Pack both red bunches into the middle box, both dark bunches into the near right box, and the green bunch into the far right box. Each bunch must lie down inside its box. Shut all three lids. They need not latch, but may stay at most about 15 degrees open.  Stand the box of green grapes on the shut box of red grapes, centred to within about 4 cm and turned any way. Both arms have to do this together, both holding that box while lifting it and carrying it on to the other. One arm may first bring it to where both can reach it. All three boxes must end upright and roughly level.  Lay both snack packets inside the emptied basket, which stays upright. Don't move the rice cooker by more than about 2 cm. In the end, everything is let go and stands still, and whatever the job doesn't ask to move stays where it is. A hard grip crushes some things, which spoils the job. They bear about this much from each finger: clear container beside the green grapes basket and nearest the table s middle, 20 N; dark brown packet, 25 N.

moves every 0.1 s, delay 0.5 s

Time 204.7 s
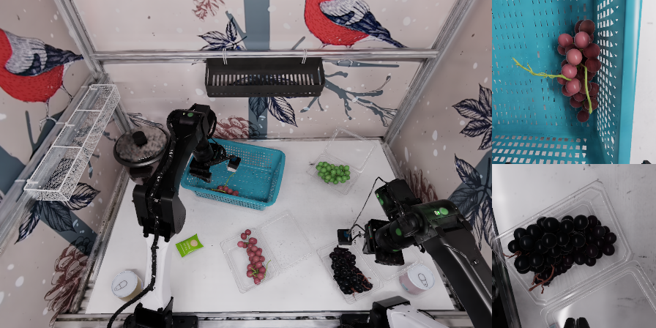C550 R579672317485598511509490599000 L469677386516598509473513405072

R537506539490542510500 L504552509496499503500
R538506539489542509500 L501547506497499502500
R542510542490540508500 L499545504497499502500
R546514545491539507500 L499545501496499503500
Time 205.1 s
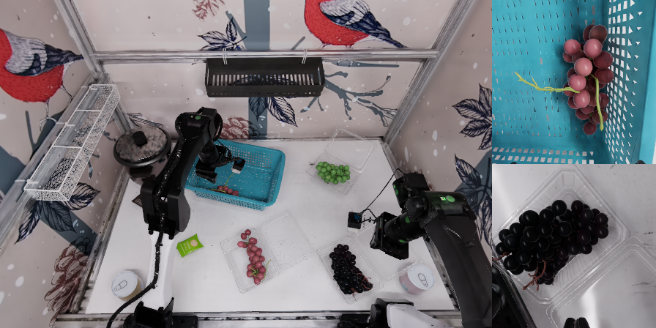C550 R587675323481598506538502593000 L473685390514599506473510404065

R552525544496528504500 L499541502496499503500
R556534543500517500500 L499539502496499503500
R545545533502508499500 L499537500496499503500
R535551527503503497500 L498537498495499503500
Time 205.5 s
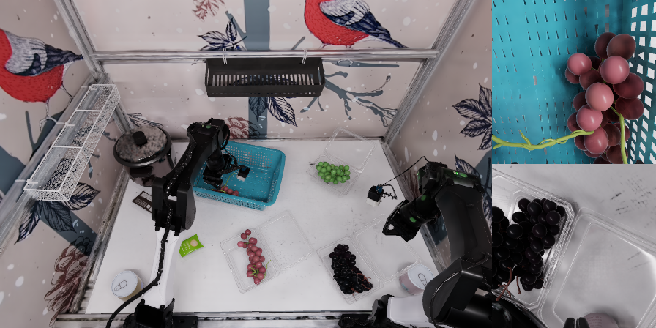C550 R600678334474596502572518567000 L475699393512599503472507404064

R515549514502502499500 L497531495494499503500
R501547503499503501500 L497528492493499503500
R483529489495503503500 L497527492493499503460
R471512481493503504500 L497526492493499503460
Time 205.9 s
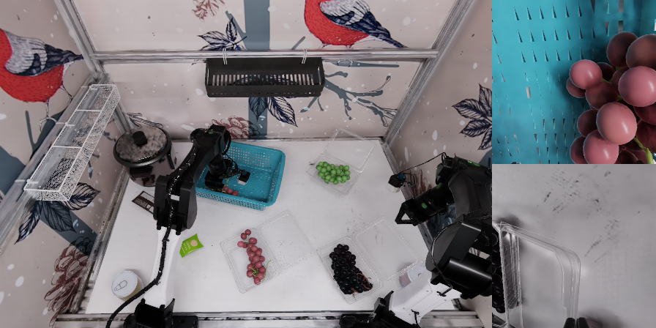C550 R616687346470595504587526542000 L475706394512599502472506404064

R468492480493502504500 L497526494494499503461
R470475481495502502500 L498524495495499503481
R474465482497503500500 L497523494495499503490
R473462479496504499500 L496520491494499503500
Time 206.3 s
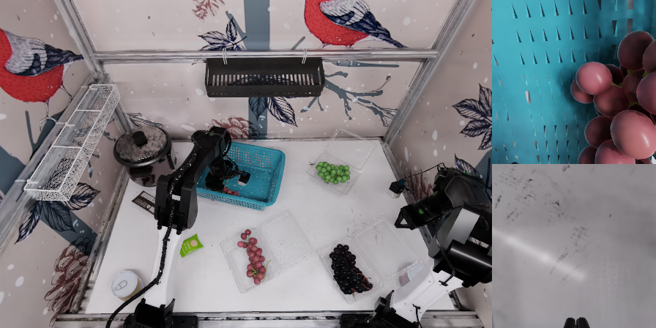C550 R620701348470595504588526539000 L475708394512599502472505404055

R469462478497505496500 L495517487492499503500
R467463478497506493500 L494515482491499504500
R464470480501507489500 L493504481490500504500
R464478481503509487500 L493494479489500504500
